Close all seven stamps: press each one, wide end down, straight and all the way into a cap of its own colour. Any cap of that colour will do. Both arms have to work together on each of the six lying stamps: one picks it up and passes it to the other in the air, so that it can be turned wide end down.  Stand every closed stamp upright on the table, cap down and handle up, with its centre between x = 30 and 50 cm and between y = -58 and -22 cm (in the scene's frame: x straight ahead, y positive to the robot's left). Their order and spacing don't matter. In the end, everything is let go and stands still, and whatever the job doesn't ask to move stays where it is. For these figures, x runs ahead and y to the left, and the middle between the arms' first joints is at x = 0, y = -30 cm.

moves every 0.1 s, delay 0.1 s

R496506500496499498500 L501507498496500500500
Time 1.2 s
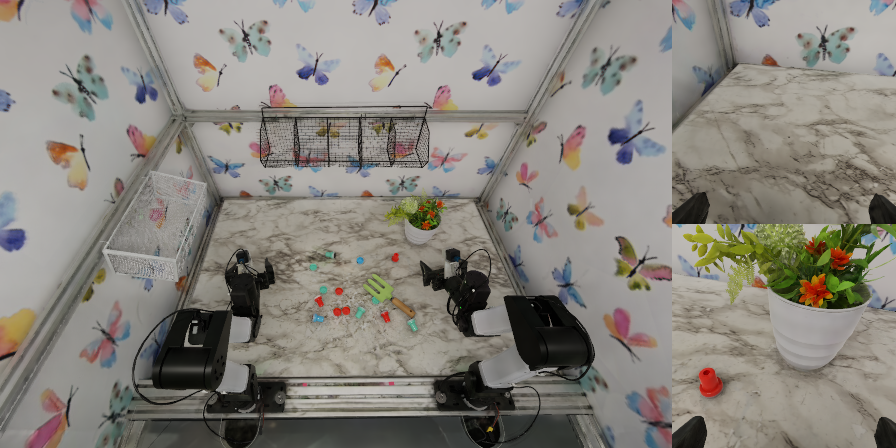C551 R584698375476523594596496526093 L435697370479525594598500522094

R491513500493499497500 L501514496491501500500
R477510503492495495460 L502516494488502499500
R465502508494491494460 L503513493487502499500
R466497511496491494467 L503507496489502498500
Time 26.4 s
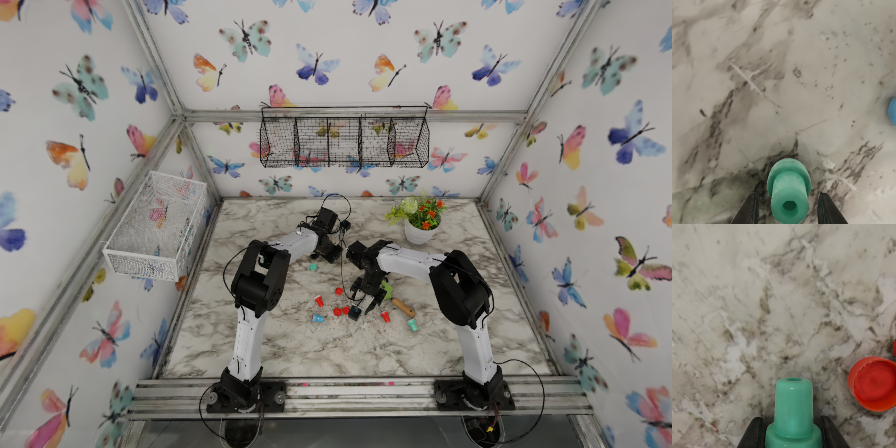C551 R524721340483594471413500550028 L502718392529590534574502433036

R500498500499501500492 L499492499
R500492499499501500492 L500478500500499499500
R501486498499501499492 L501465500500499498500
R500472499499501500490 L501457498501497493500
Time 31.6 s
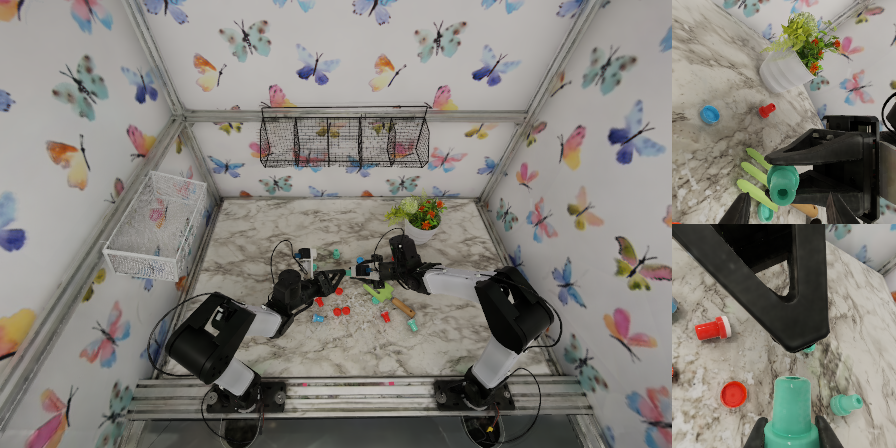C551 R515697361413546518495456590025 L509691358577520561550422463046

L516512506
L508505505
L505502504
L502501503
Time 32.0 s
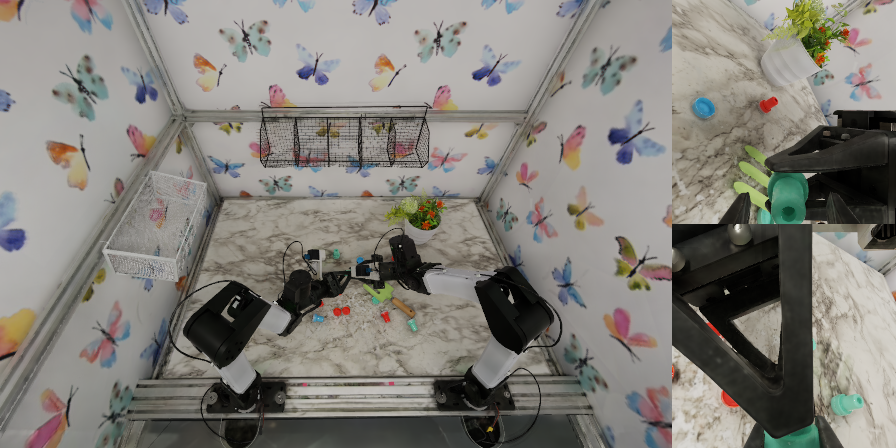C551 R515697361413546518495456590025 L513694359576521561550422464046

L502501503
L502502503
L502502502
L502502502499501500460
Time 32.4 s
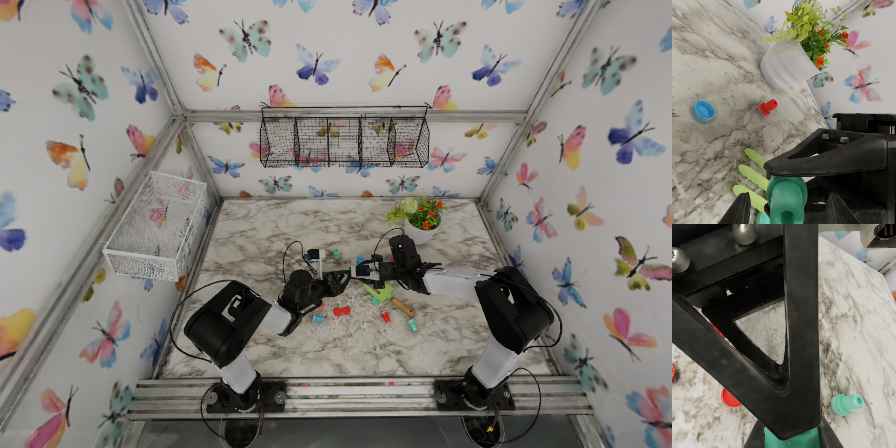C551 R515697361413546518495456590025 L513694359576520561550422463046

L502502501499501500460
L501502500500501500474
L501501500500501500485
L501501499500501500485
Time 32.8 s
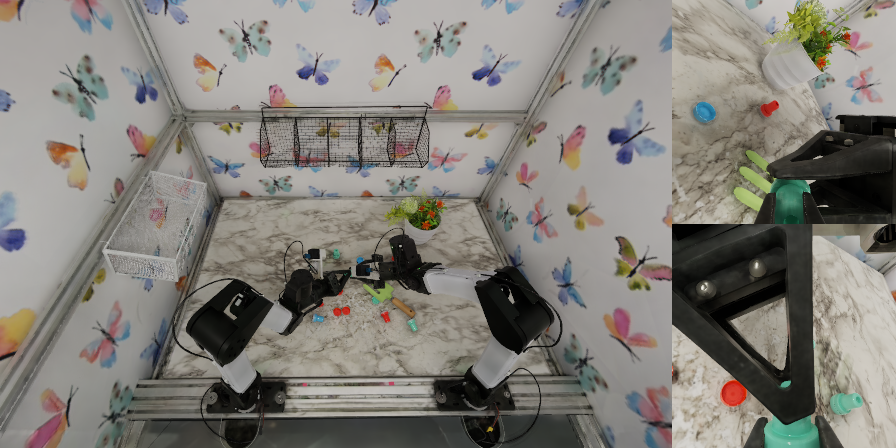C551 R515697361413546518495456590025 L513694360576521562551422464016

R500500500 L500501499500501500485
R500500499500500500518
R500501499500500500518
R507501493498498498513
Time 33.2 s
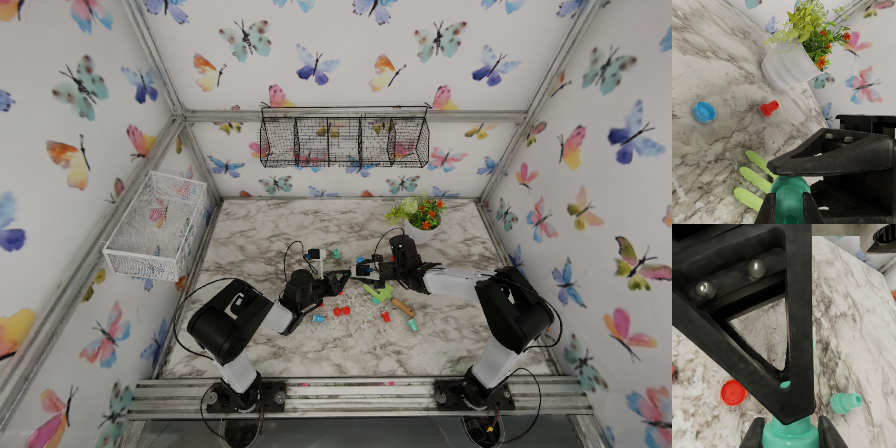C551 R515697361413546518495456589035 L513694360576521562550422464016

R514502488497497497500 L500500499500500501490
R526501484496497492500 L498509498497501506490
R538499484497498488500 L496519496494502510490
R536502485498496482500 L490521497492503518490
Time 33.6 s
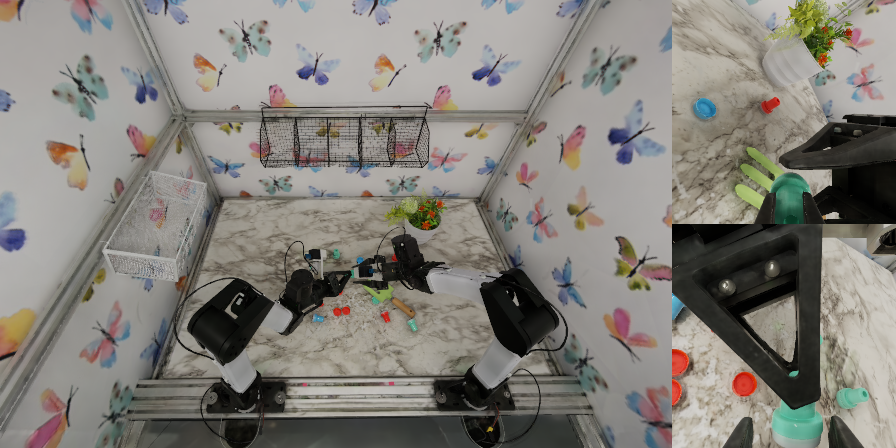C551 R519697359415550516492457590042 L513696360576523560552422465016

R528506486499494477500 L486519498492504523490
R519510488500492473500 L478511503494504527490
R519514487500492470500 L473511506494505530490
R519519484499491468500 L467517509492505532490
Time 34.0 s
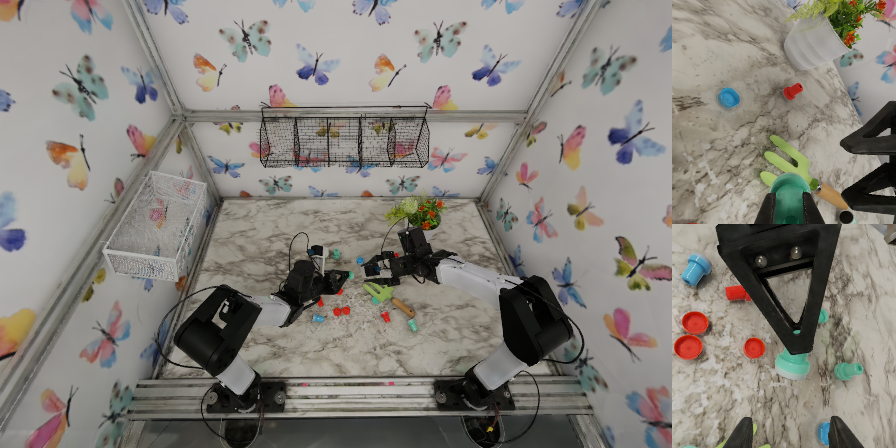C551 R525693358423563514481457588042 L511697361573539557564431466016

R520524483499491467500 L462520510491506532490
R522531483498492467500 L458523512491505532490
R524535483498492467500 L457524512491504531490
R522530485498494474500 L466525505492504525490
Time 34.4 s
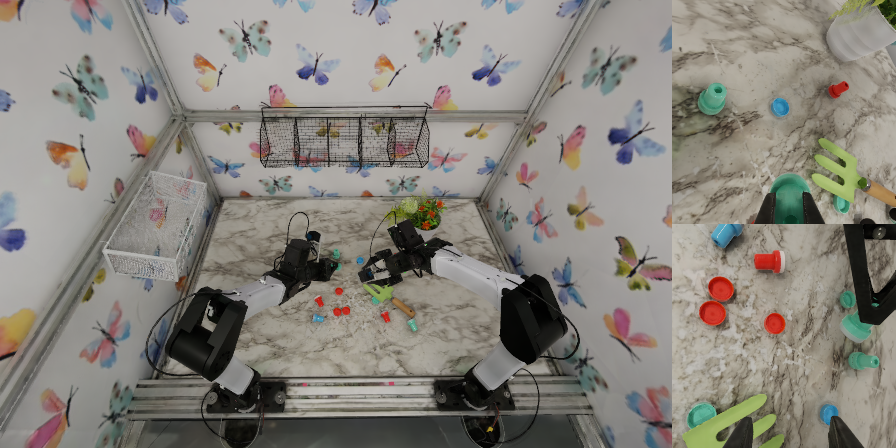C551 R527694356440579511462460584042 L501697370561558554579449466016

R523530486498494473500 L465529505491503526490
R523530486499494473500 L464530506491502527490
R518526489498495477500 L470522506493501522490
R519527488498495476500 L470520506493500523490
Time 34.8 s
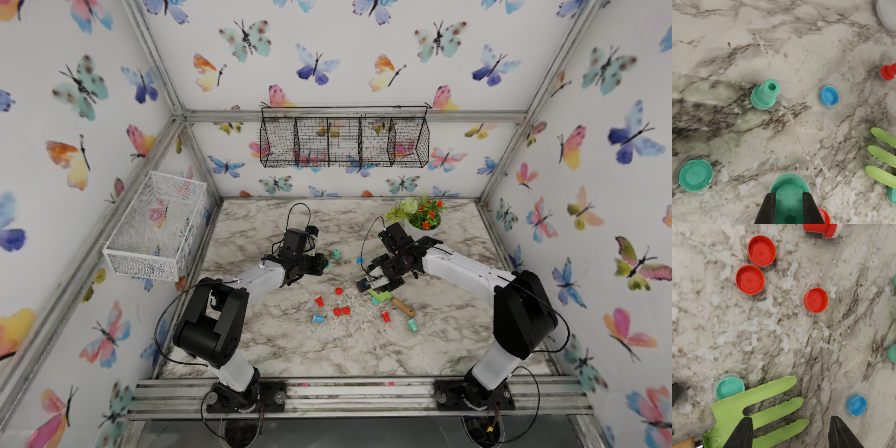C551 R531701353460591508448470580042 L493703375547573549588467465016

R520525489498495475500 L471519503492500524490
R519523489499495477500 L473518504493499522490
R519522488498494476500 L473516503493499523490
R521521489498494475500 L473516500493499523490
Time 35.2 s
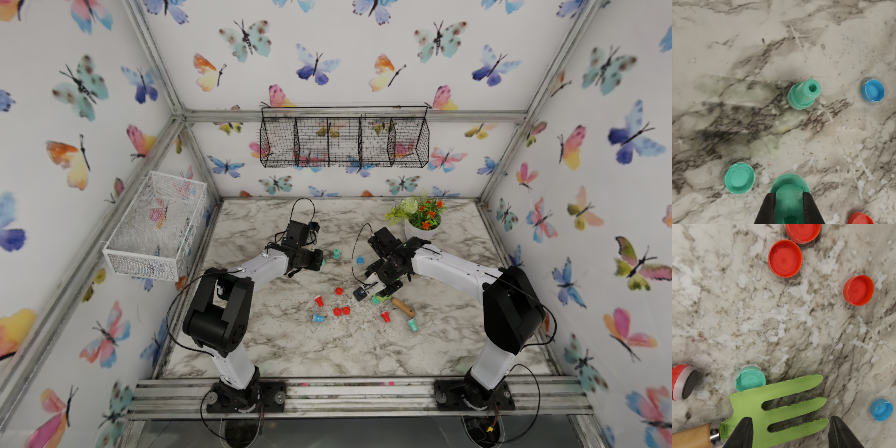C551 R533705351476597507440479577042 L488706378534582546592481465016

R519519491498494476500 L476513501493500522490
R517517491498494478500 L482510500494500518490
R515515491498495479500 L487509498495501515490
R513514492498495480500 L490507499495501513490
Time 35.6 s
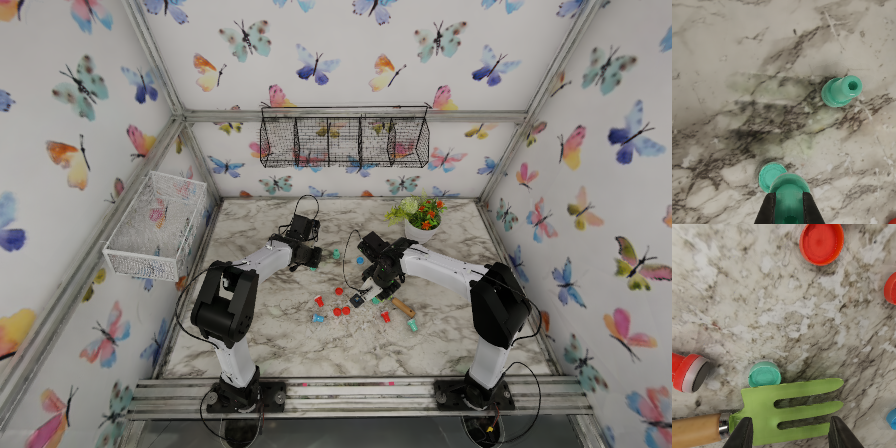C551 R533708350489599508434487574042 L485707381523587544594492466016

R513512492498496483500 L492507497496500510490
R512511492498496486500 L494505496496500508490
R511511493498497488500 L494505494497500506490
R509510494498498490500 L495505494497500505490
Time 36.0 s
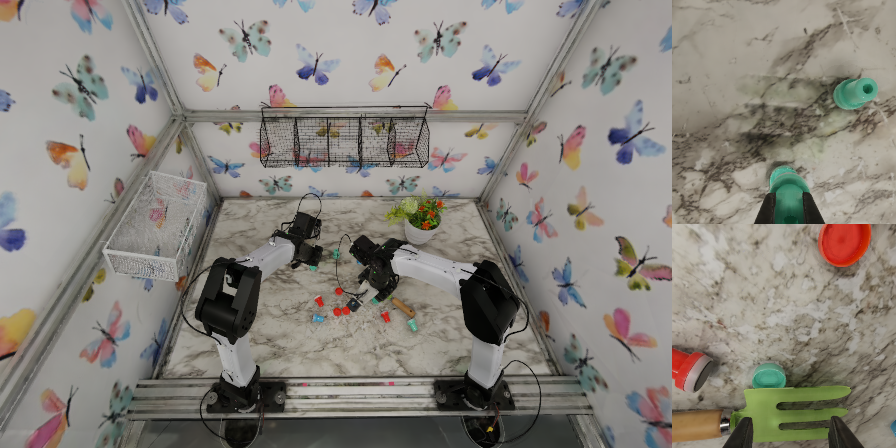C551 R533709350498600508430493571042 L484708383518589543594497465016

R510509494497498491500 L495505494497500505490
R511508493497499492500 L495505494497500505490
R512508494497499492500 L495505494497500505490
R512508494497499493500 L495505494497500504490
